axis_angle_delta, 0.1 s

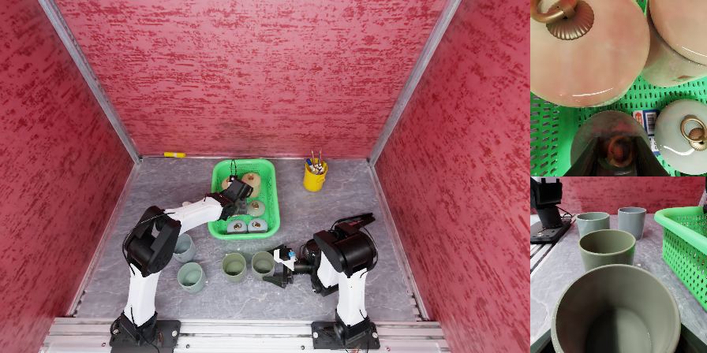R 200 -67 51, 6 98 -20, 100 -6 -1, 80. L 448 65 53, 57 -1 -82, 1 -100 1, 30. Camera -96 -51 923, 62 0 -78, 1 -100 1

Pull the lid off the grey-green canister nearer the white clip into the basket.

right position: 0.0 0.0 0.0; gripper: 4.0
left position: -0.1 0.5 -1.0; rotation: 0.60 0.80 -0.01 1.8; gripper: 1.7
